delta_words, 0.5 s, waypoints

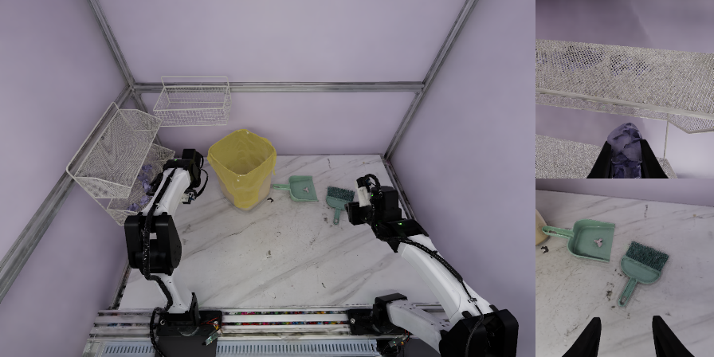R 303 715 456, -14 66 74, 98 0 19, 45. L -400 675 492, -90 43 8, -5 9 -99, 20. Camera 904, 0 78 63, 100 0 0

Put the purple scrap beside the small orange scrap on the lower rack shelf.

R right 0 tipaway 0 open 1 L left 41 down 30 away 32 tipnear 4 tipright 10 close 16
